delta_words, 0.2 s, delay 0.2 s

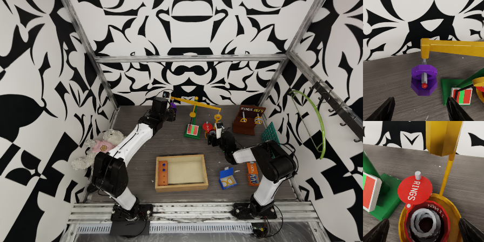R 211 821 553, -23 41 88, 97 0 25, 87. L -72 639 588, 20 52 83, 97 -1 -23, 64. Camera 903, 0 78 62, 100 0 0

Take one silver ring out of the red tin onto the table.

R left 4 up 3 near 9 tipnear 2 cw 1 tipright 2 close 15 L right 0 close 1
